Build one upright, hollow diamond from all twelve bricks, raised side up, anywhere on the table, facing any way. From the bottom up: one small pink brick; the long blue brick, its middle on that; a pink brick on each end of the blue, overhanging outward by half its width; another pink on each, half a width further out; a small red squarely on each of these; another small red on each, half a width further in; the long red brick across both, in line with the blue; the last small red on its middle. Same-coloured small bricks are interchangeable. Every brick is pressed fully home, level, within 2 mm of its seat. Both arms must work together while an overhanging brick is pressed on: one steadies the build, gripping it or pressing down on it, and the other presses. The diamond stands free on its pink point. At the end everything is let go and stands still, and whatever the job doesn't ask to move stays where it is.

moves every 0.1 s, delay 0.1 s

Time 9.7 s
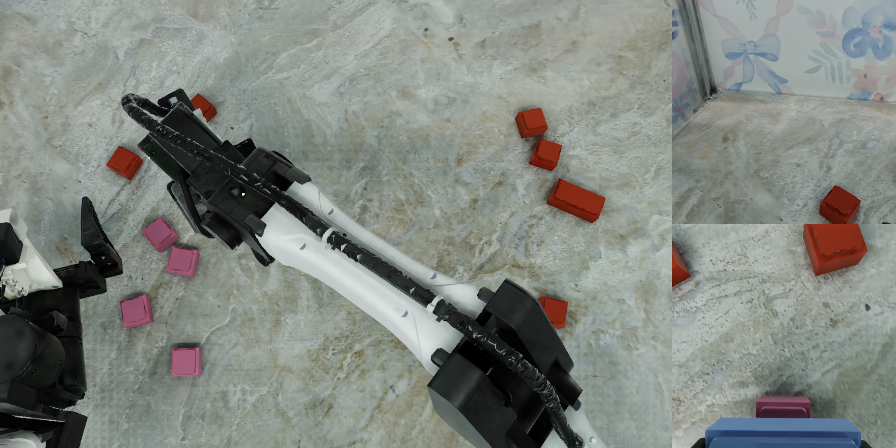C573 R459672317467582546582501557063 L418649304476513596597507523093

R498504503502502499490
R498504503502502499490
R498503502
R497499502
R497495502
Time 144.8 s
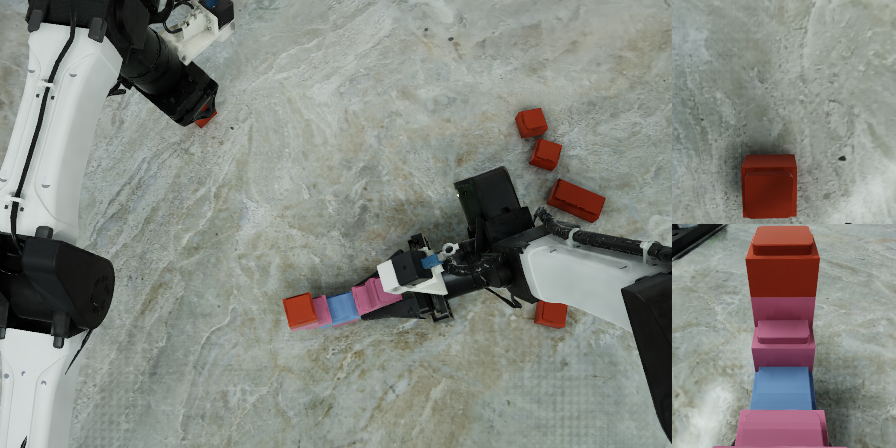C573 R504676279407525473472498596031 L454671348517597517572499430060

L500504502500499500500
L500507504501499500500
L501513505
L501517506
L501519506
L500513505
L502490514508500498500
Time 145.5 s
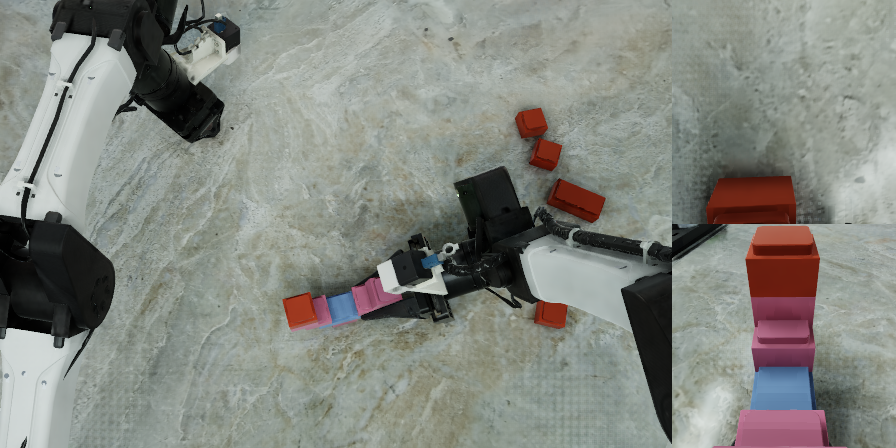C573 R504676279407525473472498596031 L454682346516598510572495430060

L502489514508500498500
L502491510506500499500
L502494506504500499500
L501493504503500499500
L501492504503499499500
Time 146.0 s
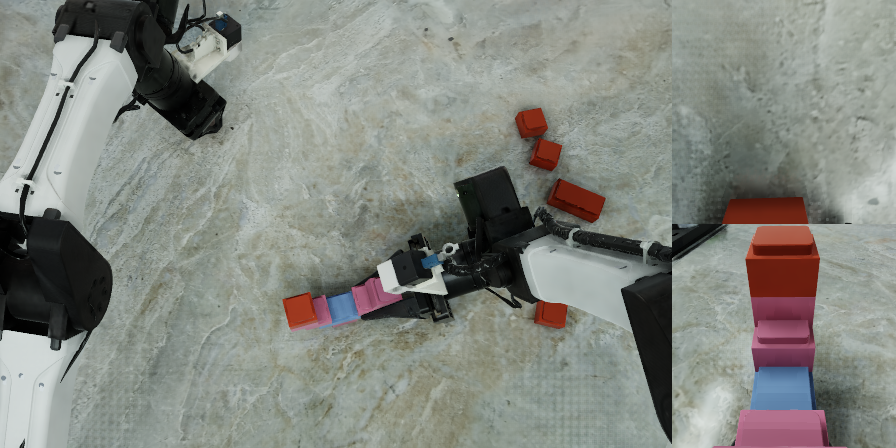C573 R504676279407525473472498596031 L454683348516598514572498430060

L501492504503500499500
L501492504503500499500
L501492504503500499500
L501492503
L501492502
L501493502
L501493502
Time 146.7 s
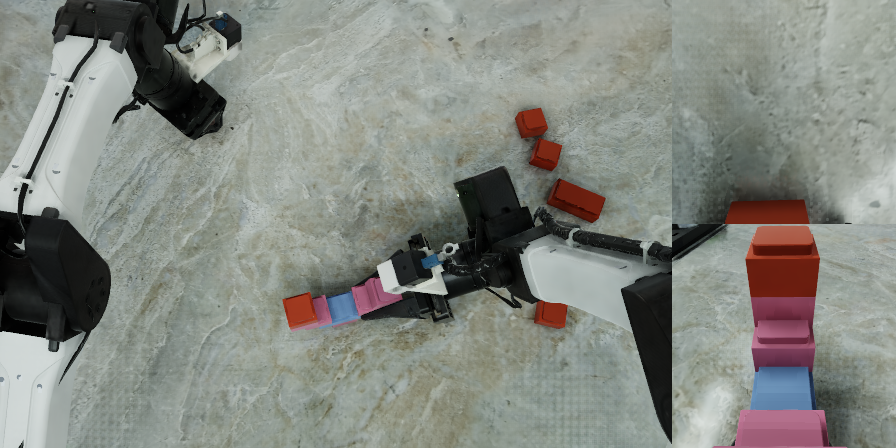C573 R504676279407525473472498596031 L454683348517598514572498430060

L501493502
L501493502
L501493501
L501493501
L501493501
L501493501
L501494500
L500496499
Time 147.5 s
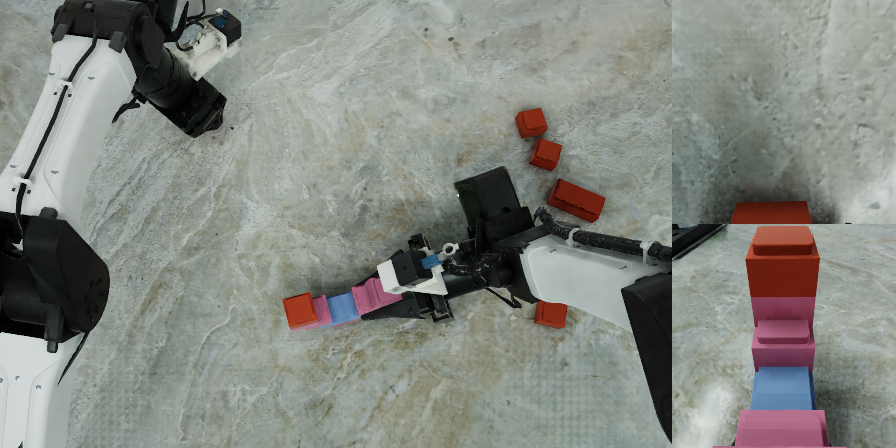C573 R504676279407525473472498596031 L454682349517597516571499430060

hold
hold
L500503499
L500503499
L500503499
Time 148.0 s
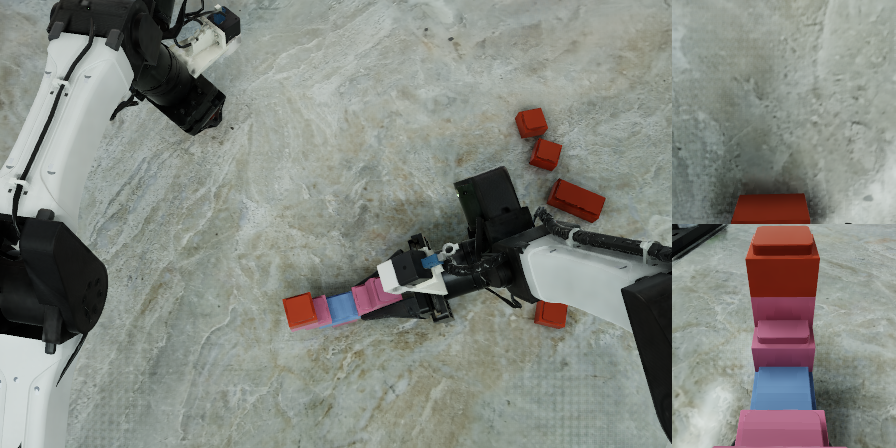C573 R504676279407525473472498596031 L455680349517597516571499430060

L500503500
L500504500
L500504500
L500504500500500500460
L500503500500500500460
L500503500500500500460
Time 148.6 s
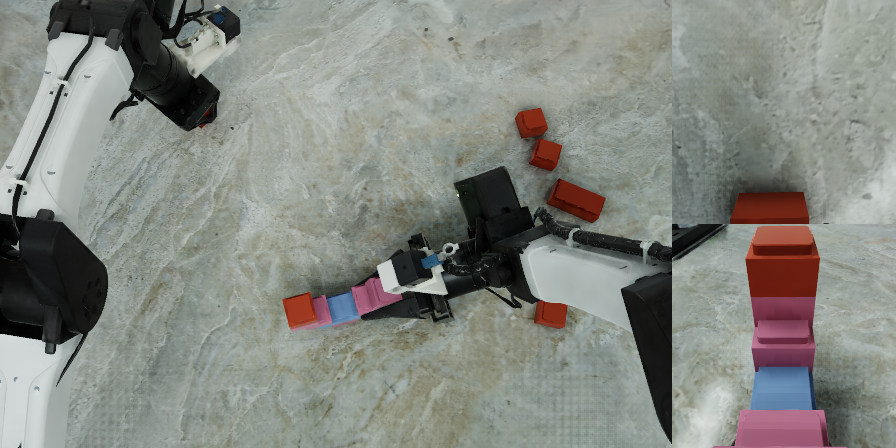C573 R504676279407525473472498596031 L455680349517597516571499430031

L500503500500500501470
L500503500499500501471
L499503500500500501471
L498499498499499501490
L497497495
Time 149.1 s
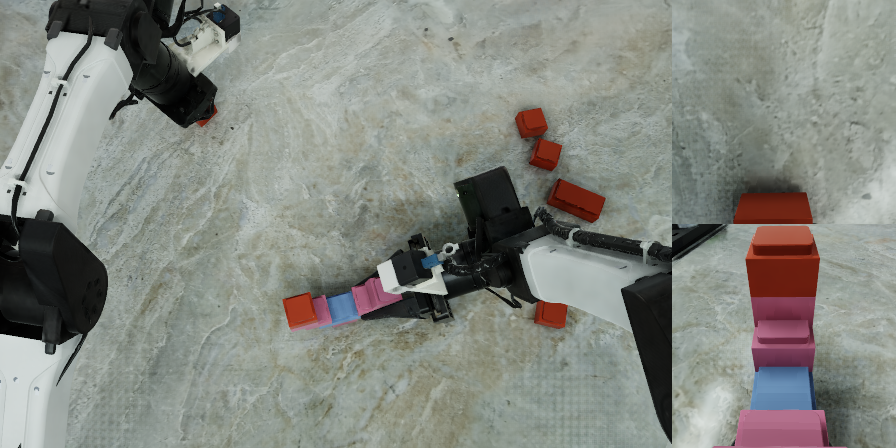C573 R504676279407525473472498596031 L455680349517597517571499430031

L498483494499497501490
L499472492499495501490
L504460484500490500490
L507447479503485500490
L516443464504479500490
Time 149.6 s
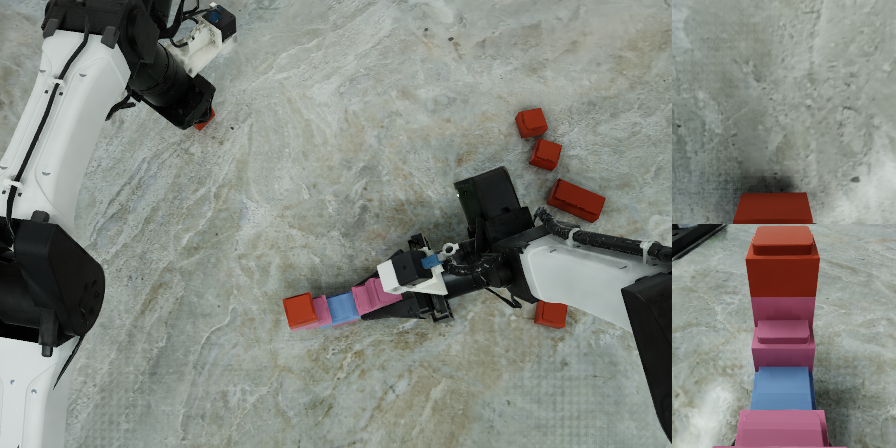C573 R504676279407525473472498596031 L454677346516598514576497435031

L526443460506475500490
L531451454505472501490
L531458452504470501490
L528467447503467501490
L525470444502465501490
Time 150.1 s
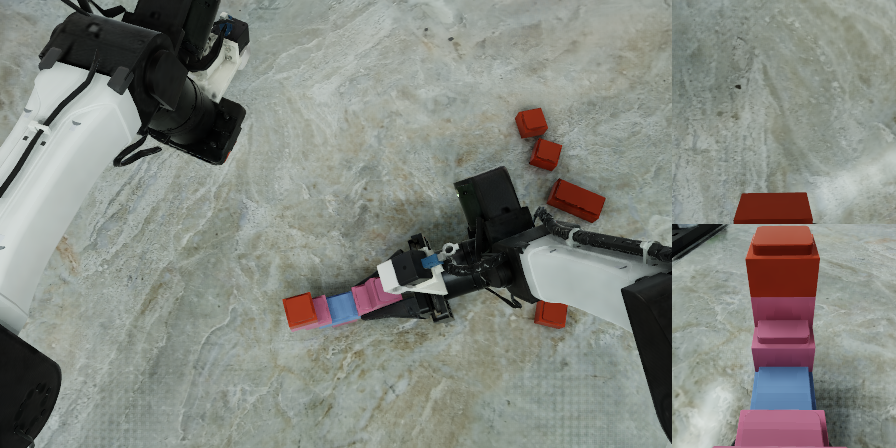C573 R504676279407525473472498596031 L467657325511598519590498456030

L526475442503463501490
L527479441504462501490
L526489437502463502490
L524494436502463502490
L520498442501467503490
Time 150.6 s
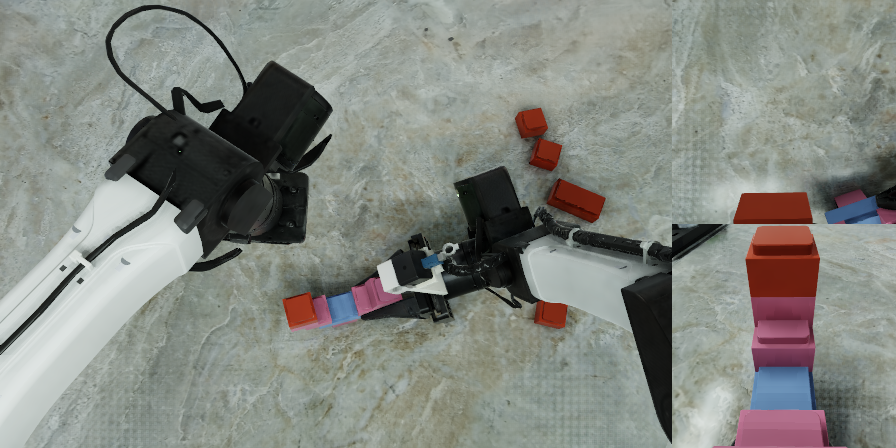C573 R504676279407525473472498596031 L482649300504597523600498491030

L517500447502470503490
L512501462502476503490
L507503473502482503490
L500505487503488503490
L495508495502493504490
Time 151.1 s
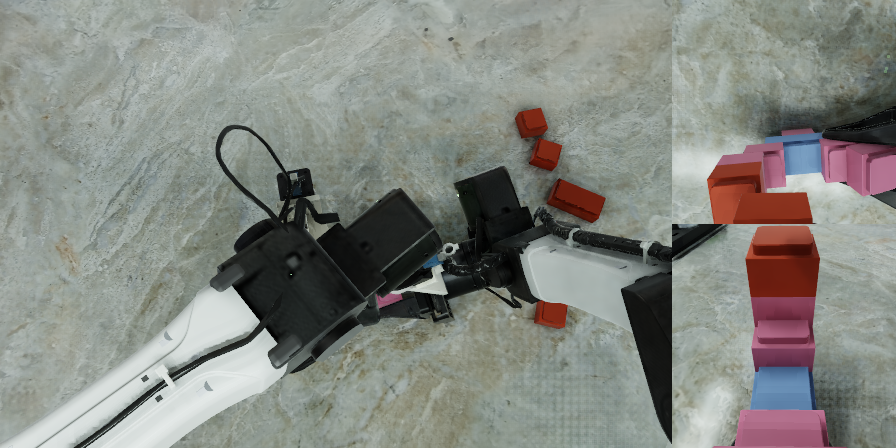C573 R504676279407525473472498596031 L494651280499597522599497516030

L493509500502495505490
L495506503503497504490
L494505504503498504490
L493506503502499505490
L493504503502499505490
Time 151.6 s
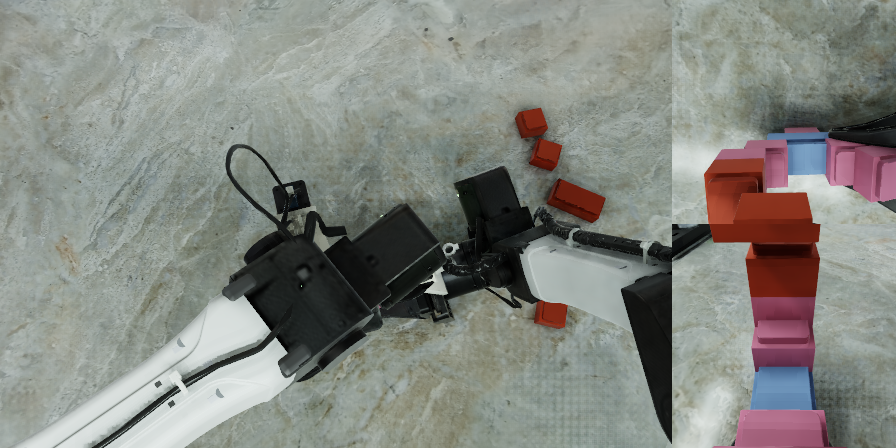C573 R504676279407525473472498596031 L493653280497597522598498520030

L494503504502499504490
L494503504502499504490
L494503503502499505490
L493502503502499505490
L493502503502499505490
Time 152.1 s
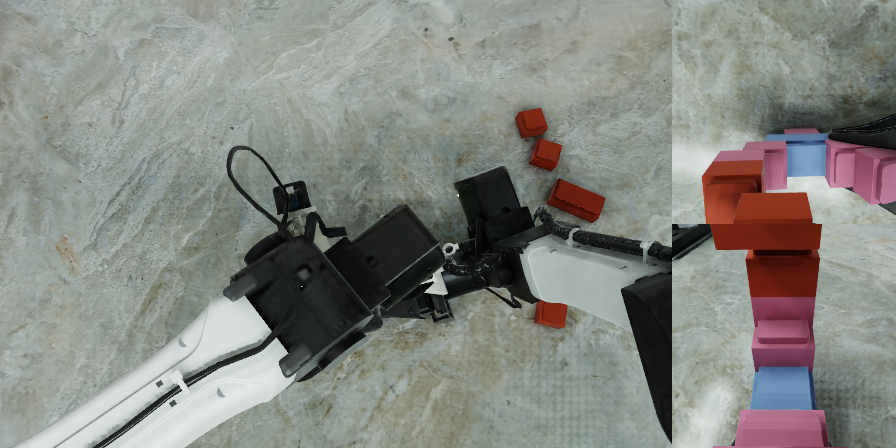C573 R504676279407525473472498596031 L493653280498597523598498520031

L494503502501500504490
L495503501500500504490
L497503500
L497503499
L499503499
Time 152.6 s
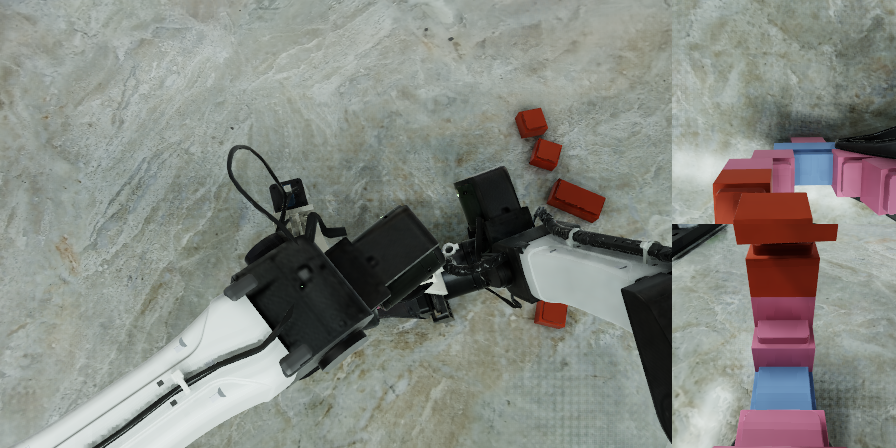C573 R504676279407525473472498596031 L492654281494597524598501521031

hold
hold
hold
hold
hold
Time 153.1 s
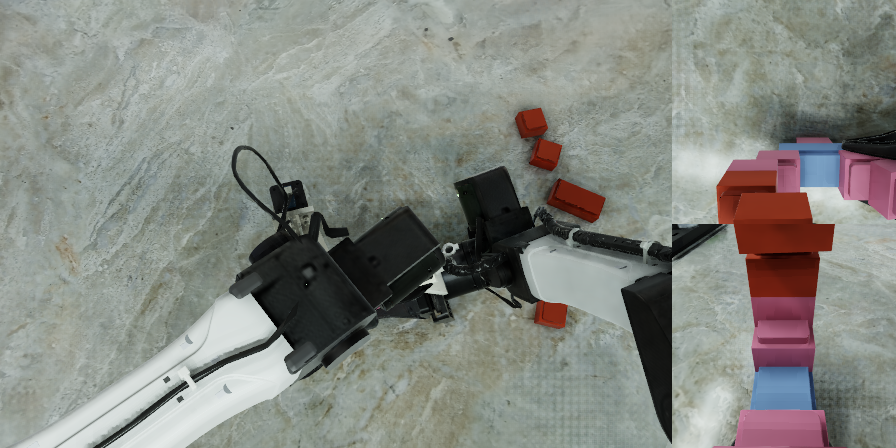C573 R504676279407525473472498596031 L492654281493597524598502520031

hold
L502499500
L502499500
L501499500
L501499500
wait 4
L501501499
L501503498
L501503498
L500503498
L499503498
L499503499
L499503499
L498503499
L499503499
L499502499
hold
